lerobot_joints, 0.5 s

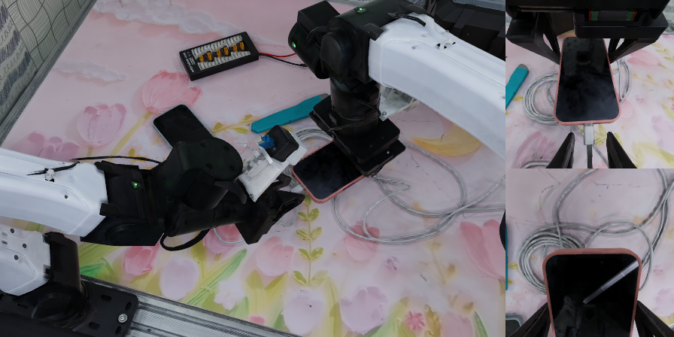R joints 46 115 100 -75 13 87, 291 -48 126, 14 -14 -98, -66 -75 1, 73. L joints -59 66 21 16 -13 -7, 204 30 123, 60 -63 -49, -71 -70 5, 29. Camera -126 -15 720, 50 15 -85, 26 -96 -1
{"right_j1.pos": 45.8, "right_j2.pos": 114.7, "right_j3.pos": 100.1, "right_j4.pos": -74.6, "right_j5.pos": 12.7, "right_j6.pos": 87.2, "right_grip.pos": 83, "left_j1.pos": -59.4, "left_j2.pos": 66.4, "left_j3.pos": 21.1, "left_j4.pos": 16.1, "left_j5.pos": -12.5, "left_j6.pos": -7.2, "left_grip.pos": 34}

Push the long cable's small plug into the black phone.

{"right_j1.pos": 46.1, "right_j2.pos": 112.2, "right_j3.pos": 95.9, "right_j4.pos": -73.4, "right_j5.pos": 11.2, "right_j6.pos": 88.5, "right_grip.pos": 36, "left_j1.pos": -60.6, "left_j2.pos": 58.5, "left_j3.pos": 23.3, "left_j4.pos": 5.8, "left_j5.pos": -13.6, "left_j6.pos": -7.8, "left_grip.pos": 34}
